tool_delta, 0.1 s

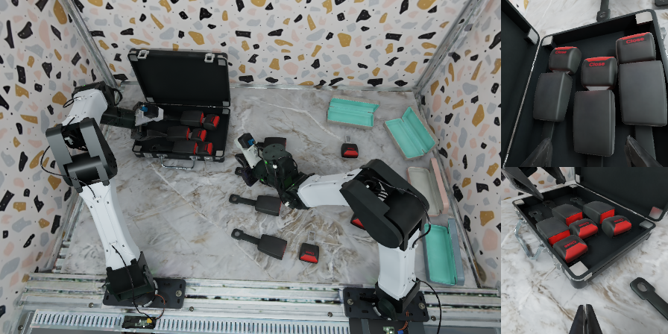R -32 741 467, -68 38 63, 68 0 73, 0. L -274 741 585, 79 57 22, 2 32 -95, 59. Camera 823, 0 86 51, 100 0 0

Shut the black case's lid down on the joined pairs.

R500500500500500500500 L524498473504492508502
